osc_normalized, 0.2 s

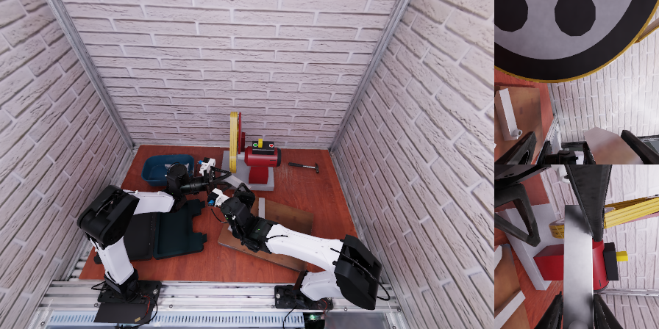R 300 -73 236, 97 4 -26, 26 -24 94, 27. L 356 -17 212, 22 -98 1, -11 -2 99, 82. Camera -132 -80 887, 65 -1 -76, 2 -100 3

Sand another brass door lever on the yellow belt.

[0.000, 0.037, -0.007, 0.124, 0.188, 0.015, 1.00, -0.013, 0.020, -0.022, -0.010, -0.002, 0.105, -0.84]
